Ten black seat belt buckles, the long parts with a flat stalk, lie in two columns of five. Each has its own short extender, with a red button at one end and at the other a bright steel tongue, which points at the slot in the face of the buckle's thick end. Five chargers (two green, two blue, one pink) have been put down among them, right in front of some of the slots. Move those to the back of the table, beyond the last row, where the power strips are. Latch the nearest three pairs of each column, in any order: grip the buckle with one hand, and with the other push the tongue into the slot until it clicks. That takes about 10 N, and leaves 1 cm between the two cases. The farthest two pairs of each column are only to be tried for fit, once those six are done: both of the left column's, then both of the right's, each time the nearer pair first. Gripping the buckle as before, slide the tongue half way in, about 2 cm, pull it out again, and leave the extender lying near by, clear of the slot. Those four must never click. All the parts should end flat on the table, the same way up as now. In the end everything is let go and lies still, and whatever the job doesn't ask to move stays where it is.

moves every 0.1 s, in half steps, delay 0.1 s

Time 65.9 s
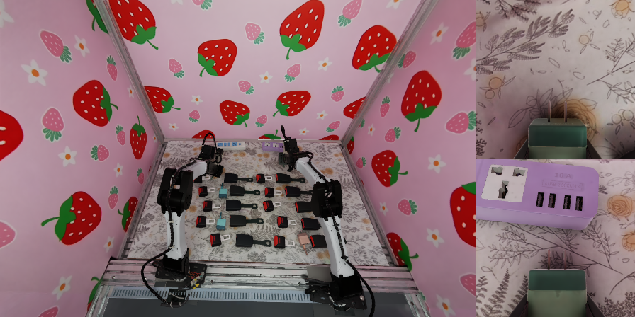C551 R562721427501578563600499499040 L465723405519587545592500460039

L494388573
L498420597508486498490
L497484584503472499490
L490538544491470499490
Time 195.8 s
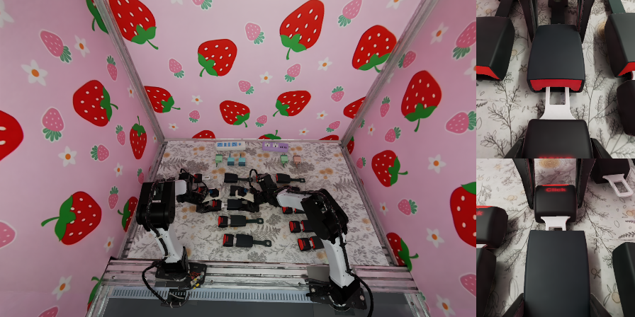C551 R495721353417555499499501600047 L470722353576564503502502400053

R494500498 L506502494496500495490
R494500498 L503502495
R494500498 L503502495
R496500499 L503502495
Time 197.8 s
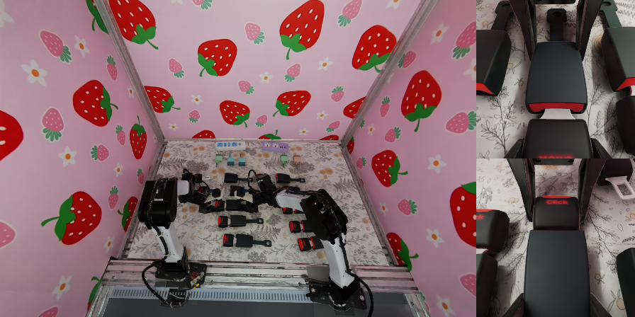C551 R493721352417555499499501600047 L473722352579561501501500400053

R522526503491504492490 L483514508499498512490
R524524504491504492490 L477514509501498513490
R527524506494506491490 L472516513500496514490
R527524506494506491490 L475516512500496514490
R527524506493506493490 L476516511500498514490
R526524505493506493490 L476516511500498514490
R526524505493504493490 L476516511502498516490
R524524504491504492490 L476516511502498516490
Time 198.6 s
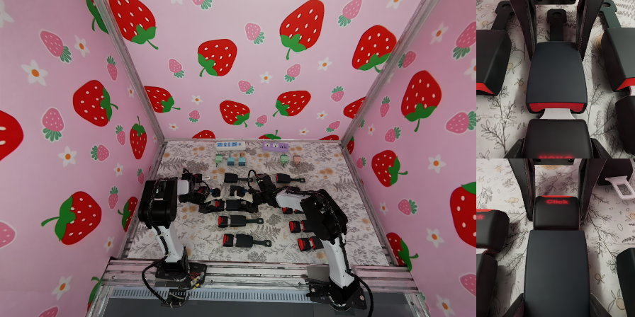C551 R493721352417555499499501600047 L473722352580560501501500400053

R524524504493504493490 L476516511502498516490
R522522503493504493490 L476516511502498516490
R522522503493504493490 L480516508503498514490
R519520503494504491490 L482516509503498514490
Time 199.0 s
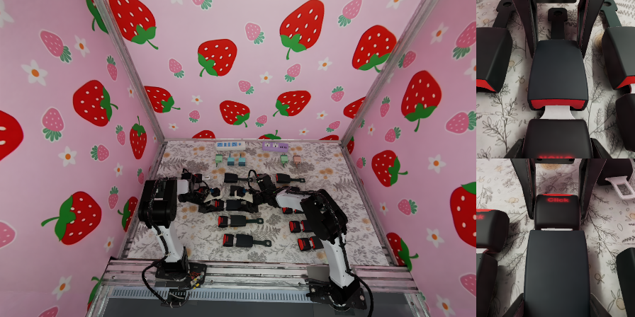C551 R493721352416555499499501600047 L472722353579561500501499400053

R519520503494504491490 L483514508504498512490
R521520502493504493490 L484514509504498512490
R519520501493504493490 L484514509504498512490
R508508498498502496527 L493504503501500506526
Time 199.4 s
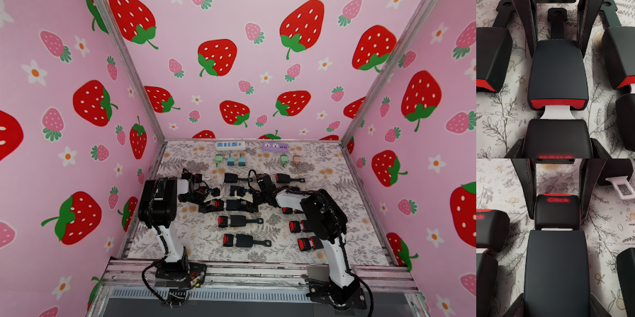C551 R493721352416555498499501600047 L472722353579561500501499400053

R496496495500502500527 L504494498500500500526
R502450504502500501519 L496450507499500497518
R503402514505500503500 L491402513501502491500
R506388535506500502500 L471390529503498492500
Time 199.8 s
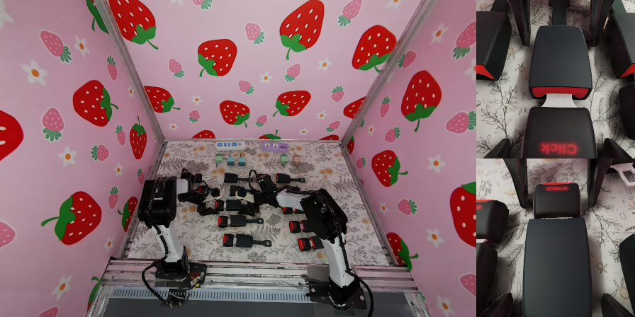C551 R496723352418558497500505600073 L470722354576565500502497400077

R503376553509500501500 L460394531503494495500
R492378555516496506500 L466420516501496496500
R486400553517494504500 L465444513498496496500
R486430550513494502500 L461460519498496496500
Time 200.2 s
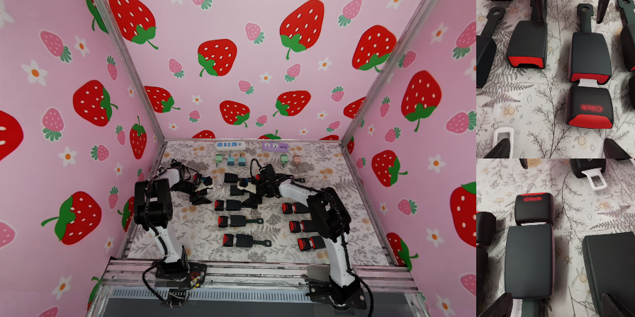C551 R499714360421562499504507600073 L461711362574567506508500400077

R486450543512494501500 L466470523499496494500
R487474537507494500494 L467482524498496496494
R488484528507494500494 L476486518496498495494
R484478528509494501500 L481484518499498494500
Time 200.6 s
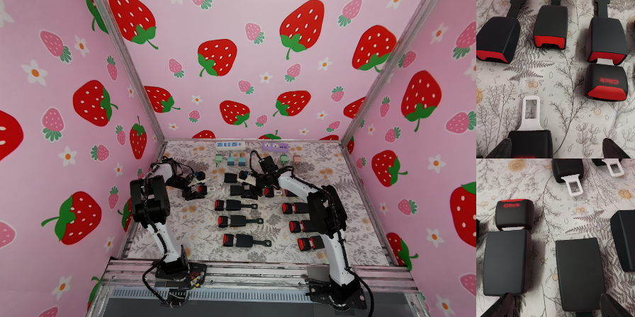C551 R500712368424565500505506600069 L451710367571570509512500401073

R481470526512494503500 L486482517500498493500
R478460519514492507500 L500482507501500491500
R476460515513492509500 L507488504501500491500
R475464512513494509500 L511492502501498491500
